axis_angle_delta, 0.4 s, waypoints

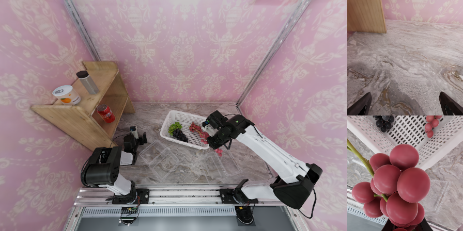R 223 -155 203, 13 7 -99, 47 -88 0, 24. L 374 326 58, 92 4 -40, 5 -100 3, 95. Camera -53 66 798, 63 0 -77, 0 -100 0

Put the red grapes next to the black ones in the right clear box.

right position: -7.1 -4.8 -7.3; rotation: 0.12 -0.37 -0.92 14.2; gripper: 2.0
left position: 0.0 0.0 0.0
